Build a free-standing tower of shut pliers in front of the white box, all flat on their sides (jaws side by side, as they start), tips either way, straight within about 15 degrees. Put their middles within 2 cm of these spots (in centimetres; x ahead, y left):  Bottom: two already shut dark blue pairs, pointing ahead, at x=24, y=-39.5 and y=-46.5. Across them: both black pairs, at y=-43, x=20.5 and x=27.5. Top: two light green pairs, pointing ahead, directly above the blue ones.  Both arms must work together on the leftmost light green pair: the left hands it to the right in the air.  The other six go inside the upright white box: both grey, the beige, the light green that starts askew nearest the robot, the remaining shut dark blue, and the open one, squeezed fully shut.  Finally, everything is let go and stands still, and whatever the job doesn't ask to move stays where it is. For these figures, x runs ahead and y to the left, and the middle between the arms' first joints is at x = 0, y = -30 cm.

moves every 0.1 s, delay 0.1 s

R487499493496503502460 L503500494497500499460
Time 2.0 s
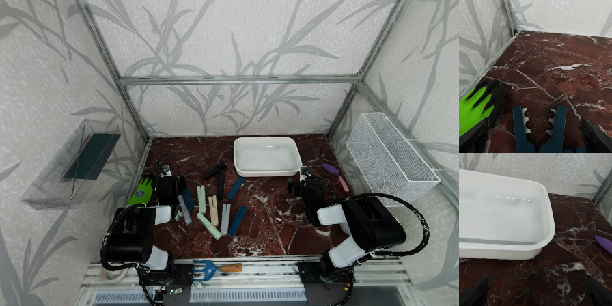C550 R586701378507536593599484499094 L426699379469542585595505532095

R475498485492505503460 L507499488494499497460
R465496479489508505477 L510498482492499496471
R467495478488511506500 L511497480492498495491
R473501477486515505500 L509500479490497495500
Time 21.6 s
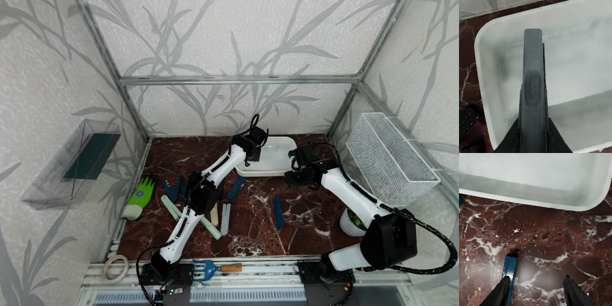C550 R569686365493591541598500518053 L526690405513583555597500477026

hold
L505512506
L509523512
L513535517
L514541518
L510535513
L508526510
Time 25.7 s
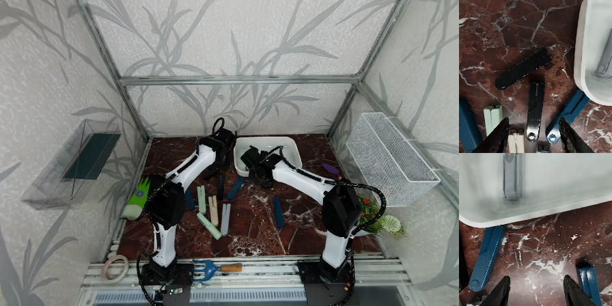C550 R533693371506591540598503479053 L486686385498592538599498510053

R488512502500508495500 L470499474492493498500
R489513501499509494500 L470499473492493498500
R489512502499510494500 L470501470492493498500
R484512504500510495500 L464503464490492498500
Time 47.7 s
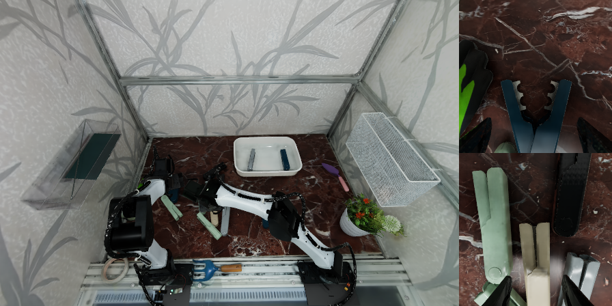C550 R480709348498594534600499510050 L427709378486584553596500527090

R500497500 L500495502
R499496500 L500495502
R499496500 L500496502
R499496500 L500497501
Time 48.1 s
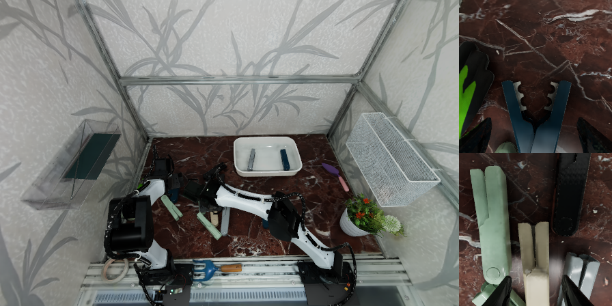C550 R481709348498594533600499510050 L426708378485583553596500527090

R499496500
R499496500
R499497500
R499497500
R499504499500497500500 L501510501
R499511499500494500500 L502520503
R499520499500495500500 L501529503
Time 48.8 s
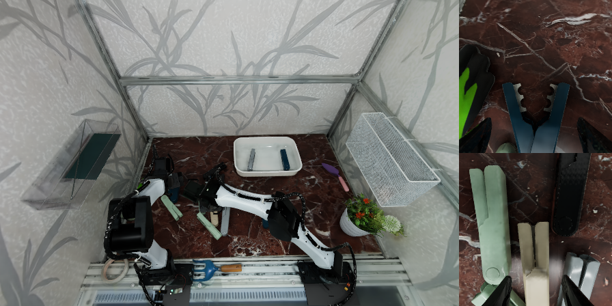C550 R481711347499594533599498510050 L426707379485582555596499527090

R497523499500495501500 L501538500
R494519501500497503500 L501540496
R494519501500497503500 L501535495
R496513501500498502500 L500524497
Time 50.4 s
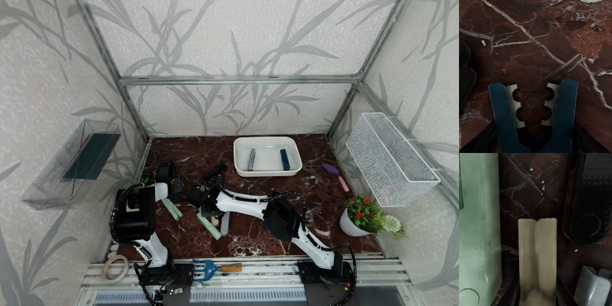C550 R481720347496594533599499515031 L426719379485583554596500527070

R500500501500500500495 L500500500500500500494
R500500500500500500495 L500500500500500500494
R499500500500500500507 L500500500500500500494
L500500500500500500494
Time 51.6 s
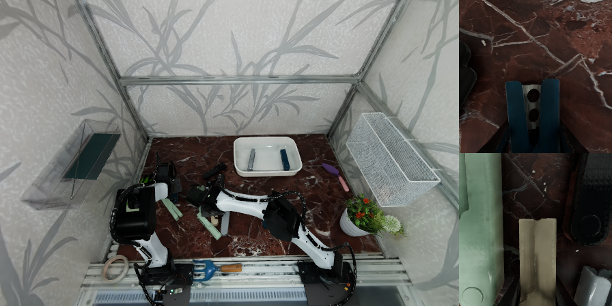C550 R480719347496594533599499515030 L426719379485583554596500527044

L500500500500500500494
L500500500500500500494
L500500500500500500494
L500500500500500500494
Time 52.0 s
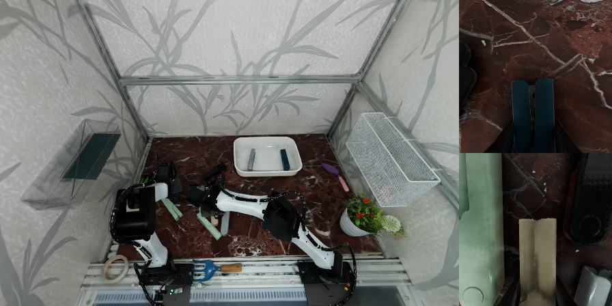C550 R480719347496594533599499515030 L426719379485583554596500527035

L500500500500500500494
L500500500500500500494
L500500500500500500494
L500500500500500500494
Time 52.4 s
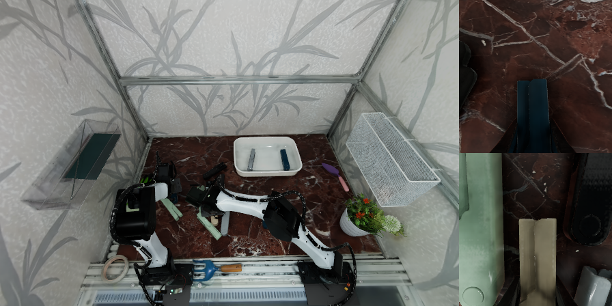C550 R480719347496594533599499515030 L426719379485583554596500527030

L500500500500500500495
L500500500500500500495
R501487500 L500500500500500500507
R501473500
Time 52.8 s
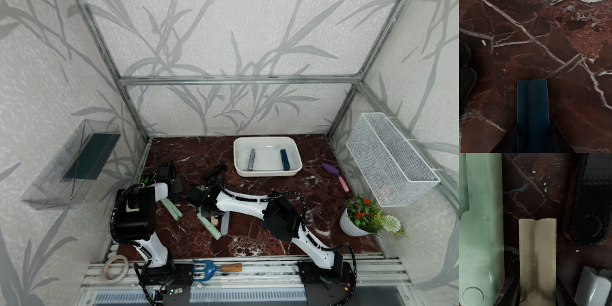C550 R480719347496594533599499515030 L426719379485583554596500527030

R503453502 L500485500
R507440503 L500470500
R525441512499501498500 L509452503500501500500
R541447520499502497500 L518436510503503500500
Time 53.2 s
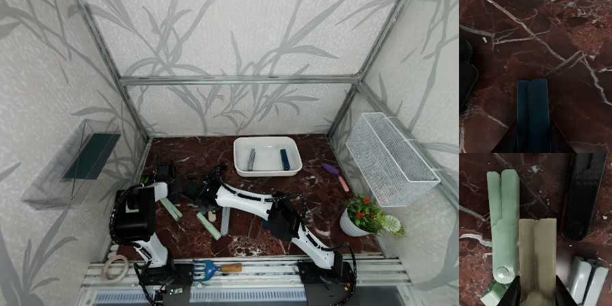C550 R478706349493594534599502515030 L426717378485584552596500527030

R552462525498502496500 L530442516505505500500
R549466526 L537459514504505500500
R542472521500500500500 L539477510501504500500
R528478512 L528485507
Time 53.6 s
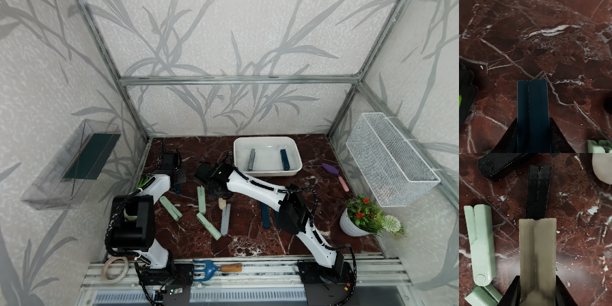C550 R492698359499594533600498510030 L436702383488582556598500520030

R525483511 L527485512502501499500
R526484514500498502500 L529486515503501499500
R531483520501499503500 L536486518504503499500
R526481519502500504500 L531486516504503499500
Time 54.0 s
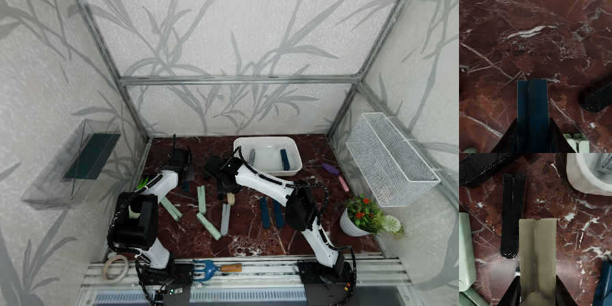C550 R503697364502595531599495510030 L448700386492582556599500514030

R526480519502500504500 L530485517504502499500
R525480519502499504500 L531485518504502500500
R528482519502499504500 L537484521505503500500
R523484515502498504500 L532487517504503499500
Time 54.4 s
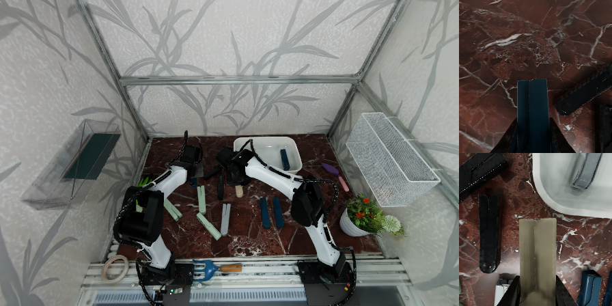C550 R511696371502595531600496507030 L458698389494581558600500509030

R525483517502499504500 L531487516504502499500
R525482519503499504500 L531486517504502499500
R528482521503499503500 L537484520505503499500
R522483515503498503500 L532486516504503499500
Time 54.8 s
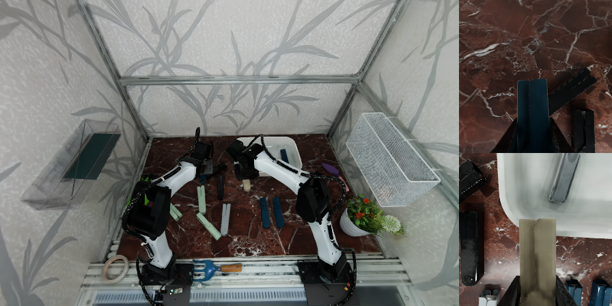C550 R520695378502595530600497505030 L469696393497580560600500504030

R524483516503499503500 L532487516504502499500
R525482517503498503500 L532487517504502499500
R529482520503499504500 L538486520504503499500
R523482516503499504500 L532487515504503499500
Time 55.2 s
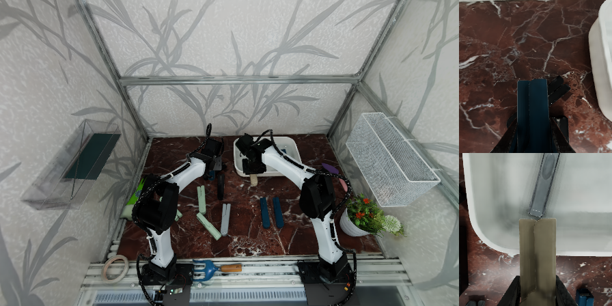C550 R529695384502595530600496504030 L480694398501579562600500499030

R524481518503499504500 L532487515504503499500
R524480519503498503500 L532487515504503499500
R525480523504498503500 L539485519504504499500
R519482518503498503500 L532487515503503499500
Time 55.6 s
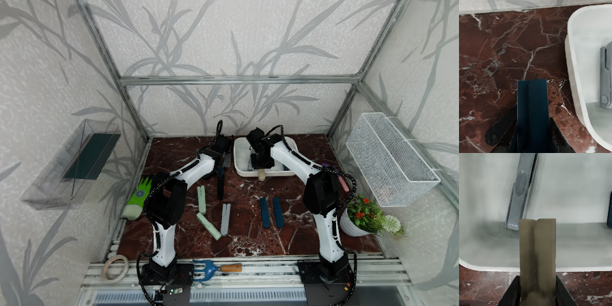C550 R538694391502595530600497502030 L491692402504577563600500493030

R523488518502499502500 L533488514503503499500
R524493518 L533489514503503500500
R527496522 L539488517504504500500
R521499517499498501500 L532490513503503499500
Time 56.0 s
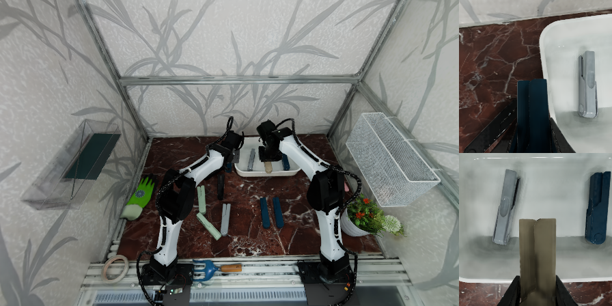C550 R548689399501594534600499501030 L504690407508576565599500487030

R523501517 L532491512503504500500
R523502517498499501500 L532491514503504500500
R523501519 L536491517503504500500
R520501516 L532493512502504500500
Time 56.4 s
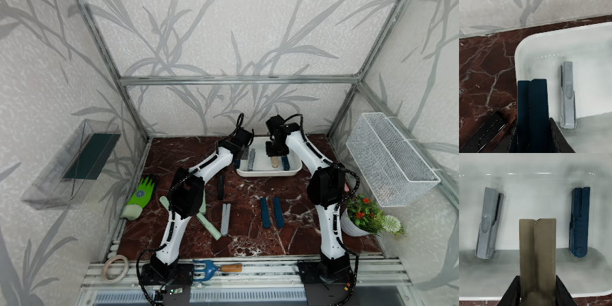C550 R557690407501594533600499499030 L515688412512574566599499483030

R518505511 L526499507502504501500
R513508508499498501500 L519503505501503501500
R509510506 L516504507502503501500
R505509507 L515503508502503501500
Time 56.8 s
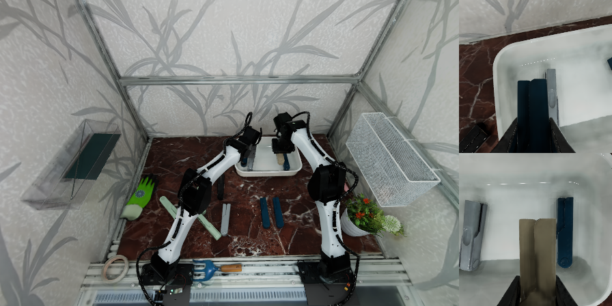C550 R564691410502595532600499498030 L522689413514574566598500480030

R503509507 L513501506502502500500
R502508507 L513499505502502500500
R504506508 L512497505503502500500
R504505508501500502500 L512497505503502500500
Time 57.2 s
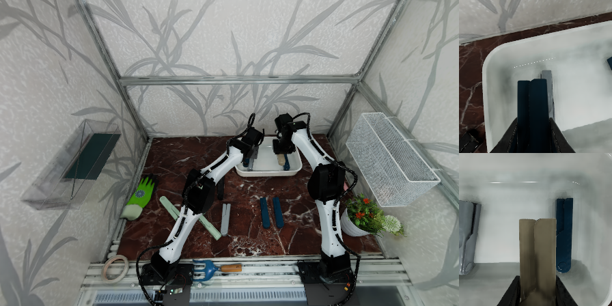C550 R565694411502595531600498499030 L525692415515574566598500478030

R504505508 L512499505503502500500
R502503508 L510498505502502500500
R500500506 L508497504
R498498505502499502500 L505496503
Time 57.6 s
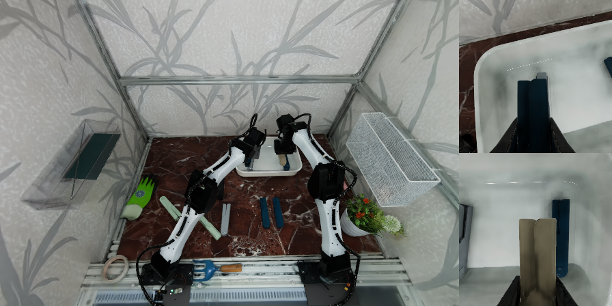C550 R567696412502595530600498498030 L527693416515574566597501477030

R497497504502499502500 L504495502
R497497504502499502500 L504495502
R497497504502499502500 L504495502
R498498504 L504495502
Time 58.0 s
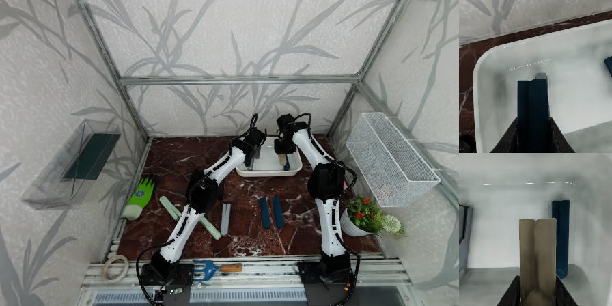C550 R567696413502595531600499498030 L528693416515574566597501476030

R499498503 L504496501
R499499502 L503498501
hold
hold
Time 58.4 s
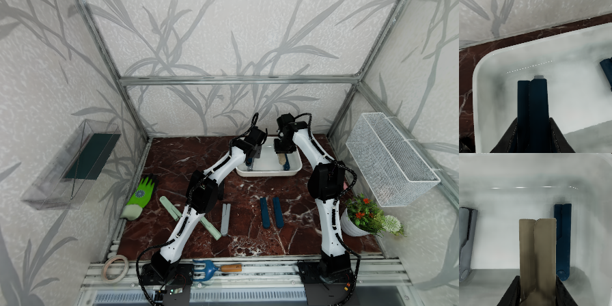C550 R567695413500595532600500499030 L529692416516573567597501475030

hold
hold
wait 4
R497511509 L503507507
R493521518 L507515512
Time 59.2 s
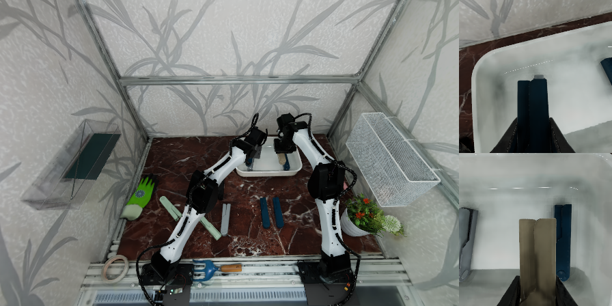C550 R567695414500595533600500499030 L529692416516573567597501476030

R494536515 L506526511
R497546505 L501535505
R500536497 L498529500
R499528501 L498524501
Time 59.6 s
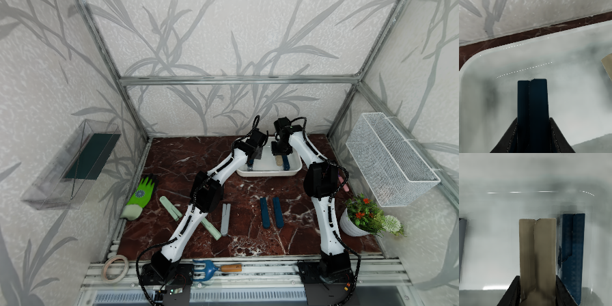C550 R566708417501596530600500499030 L531700419516573567597501476030

R498524505503500500500 L499522502
R498524504 L499521502
R499523502 L499518501
R499514502 L499509502
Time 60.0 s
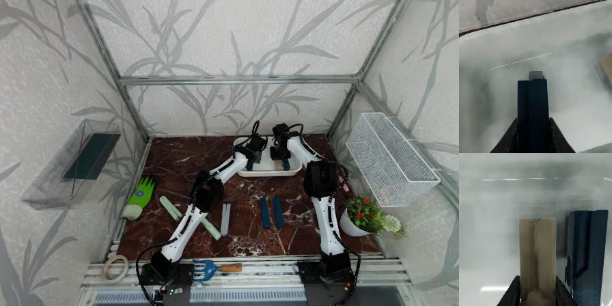C550 R566715418500595531600500499030 L531706419516573566597501475030

R499509501 L499504502
R500506499501501500515 L498502501501500499516
R500506498500501500515 L497503500500500500516
R501505496499500499509 L496504499500500500510
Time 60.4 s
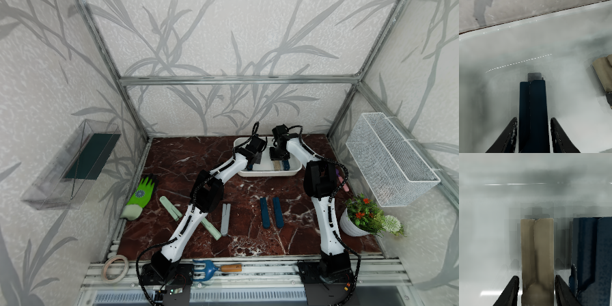C550 R566717419500594533600501499040 L531707419517572567597500475040

R500501497 L497502498
R500499498 L497500498
R500499498 L499493500
R500483499 L501474501
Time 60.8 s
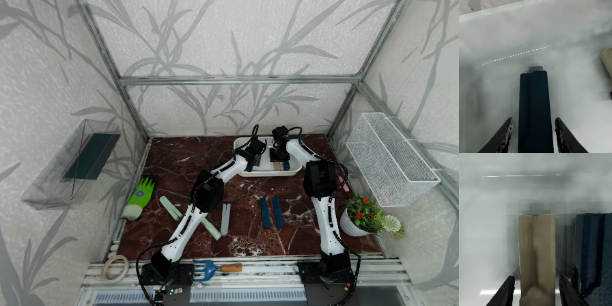C550 R566718418500595532600500499044 L531711419516573566597501475045

R500467499 L501461501
R496445495500500500510 L491446497499503500500
R492429492501501500510 L480437493497506501500
R485436480500501500506 L468452485493510504507
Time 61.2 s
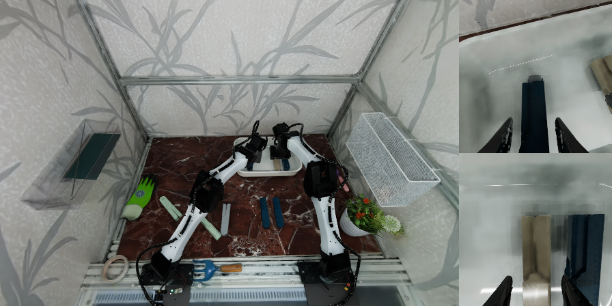C550 R565711419500595533600500499051 L531703419517572567597501474045

R480448469 L460466483491512505507
R477458461 L457482481490514505500
R485469470 L471498483490512505500
R485476471 L475506481489513505500
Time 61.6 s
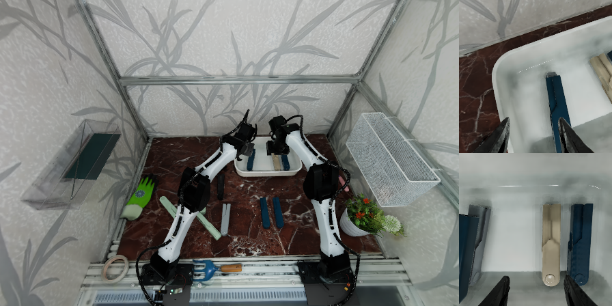C550 R558697412500595533600500501054 L518689417520576562594503466051

R483481469500504500500 L476506480489514504500
R479482464500504500500 L470504476488516505500
R479479475503503501500 L476496481491513503500
R477478477505503502500 L473493483493513502500
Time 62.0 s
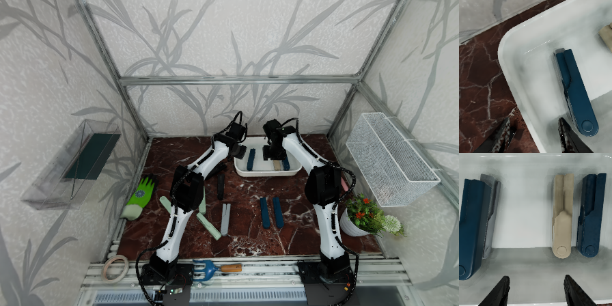C550 R552695401502596528600498500054 L510692413522582552589505455051

R479481477505504502500 L472496481492513502500
R477485470504505501500 L468501476489515503500
R481485478504504501500 L476500480491513502500
R479485477504504502500 L474503479490513503500
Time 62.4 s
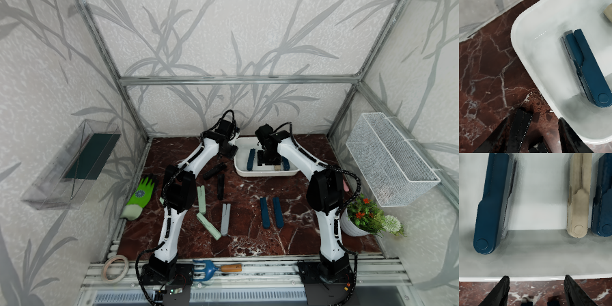C550 R544694392502596529600498500054 L500690411524586546584505446051

R479485476505504502500 L474505477490514503500
R478487470504505501500 L470506474489516503500
R481485477504504501500 L475504477490513502500
R479485477504504502500 L475508478490512502500
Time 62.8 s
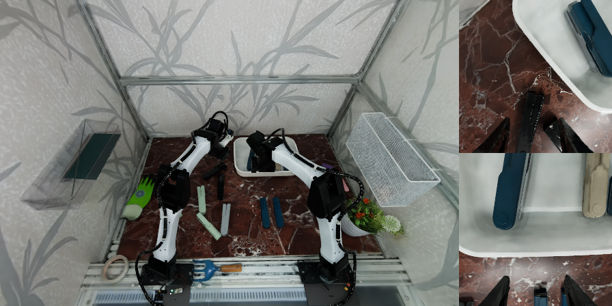C550 R535693382502596529600498500054 L488692407524590536577505436051

R481487475504505502500 L476514477490513502500
R479488470503505501500 L473520474489514502500
R482487476503504501500 L478516478490512501500
R481487475503504501500 L485520482492509500500
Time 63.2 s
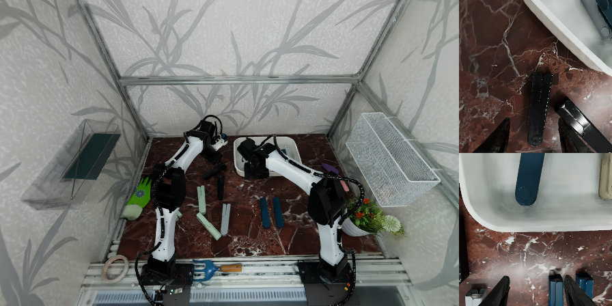C550 R528693375502595530600498499054 L481697404524593529571504429051

R484488472502505501500 L493526485494508499500
R482488467502506500500 L495537485494507498500
R485488473502505500500 L498528490496505497500
R485488472502505500500 L501513496499503497500
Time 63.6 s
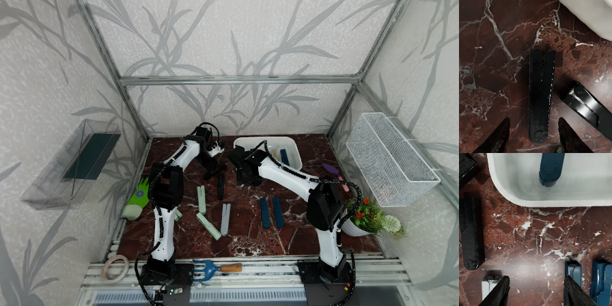C550 R518693365502595532600499498054 L476707399523595521565501424051

R486489472502505500500 L503503500500502496500
R483489469502505500500 L504501498499502496500
R486488474502504500500 L503501495497501497500
R485490474502505500500 L502502494496501497500
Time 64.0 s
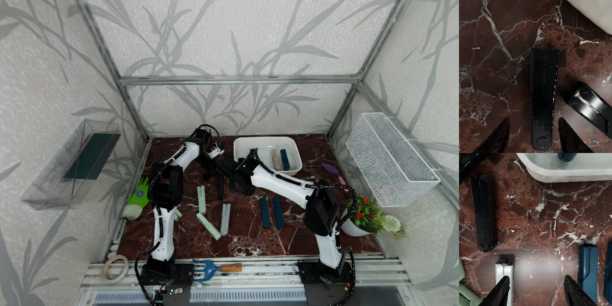C550 R511693357502595532600499497054 L476708400523594523565503424051

R484491475502506500500 L502502493496501497500
R480493472502506500500 L502502494496500498500
R484495477502504500500 L501502494497500498500
R485506477501504498500 L500502496
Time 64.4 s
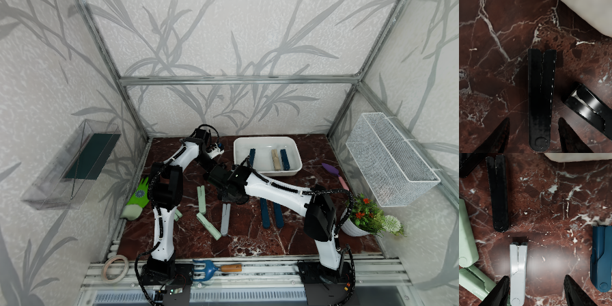C550 R504691347500594533600501496054 L477708400526594522564500423051

R486516478500505497500 L500502497
R484521477501505497500 L499502498
R486517480501504497500 L499502499
R490517488501504498500 L500502499
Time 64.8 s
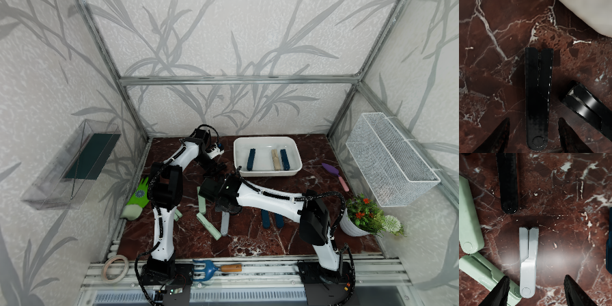C550 R498695339502595532600500495054 L477708399527594521564499423051

R496518496502504499500
R498520500502504499500
R500521500502503498500
R499519500502502498500
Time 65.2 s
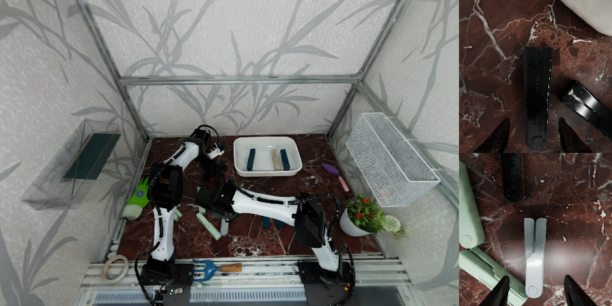C550 R496700336501595532600501493054 L477708399527594520564498423051

R499517499501502498500
R500515499501502497500
R501514499501502497500
R502515498501501497500
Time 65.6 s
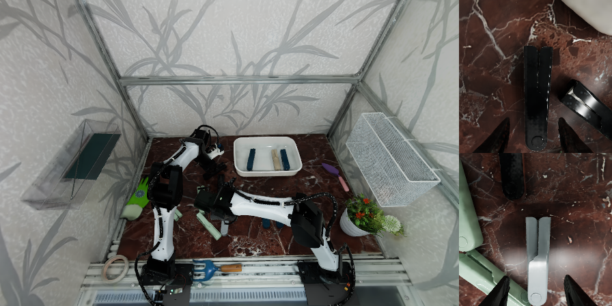C550 R494704336501595532600502492054 L477708399527594520564498423051

R503515498501501497500
R503513499501501497500
R503509500501501497500
R503507501501501497500
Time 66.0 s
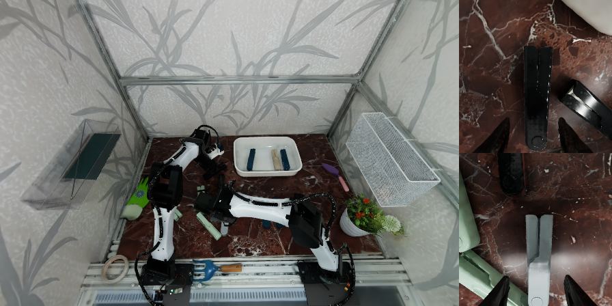C550 R494706335501595533600502492054 L477708399527594520564498423051

R504506500501501496500
R505507500501501496500
R505506500501501496500
R504505500501501496500
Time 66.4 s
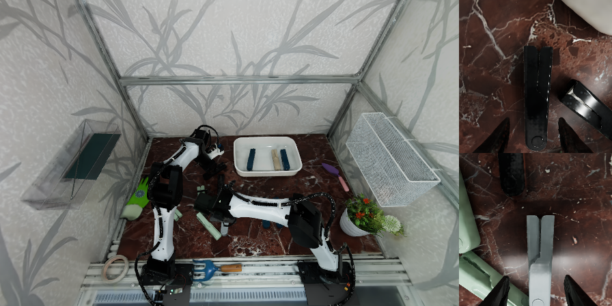C550 R494707335501594533600502492054 L477708399527594520564498423051

R504503500
R503500500
R501498500
R500497500
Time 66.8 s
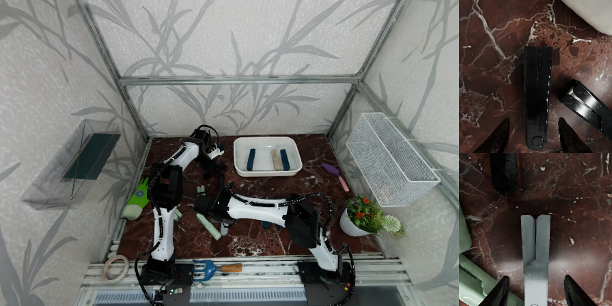C550 R495708335505594533600498491054 L477708399527594520564498423051

R499497500
R498497500
R498497501
R498497501
R498498501
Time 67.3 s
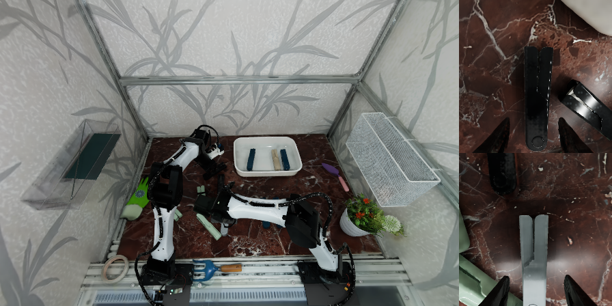C550 R495708335505594534600498491054 L477708399527594520564498423051

hold
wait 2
R499509500 L499509497500502501500
R499519500 L499518494500504501500
R499527500 L499525495500504500500
